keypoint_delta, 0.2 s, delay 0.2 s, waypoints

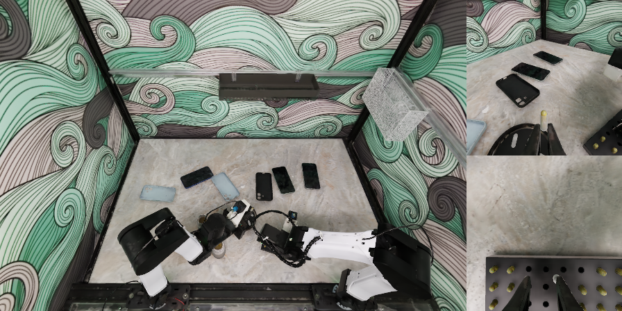R 188 871 312, 9 89 45, 95 5 -30, 27. L 62 794 392, 74 22 63, 65 1 -76, 10. Camera 908, 0 77 64, 100 0 0

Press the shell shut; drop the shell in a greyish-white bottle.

R506492497497500502505501498 L500500500496500504502501497
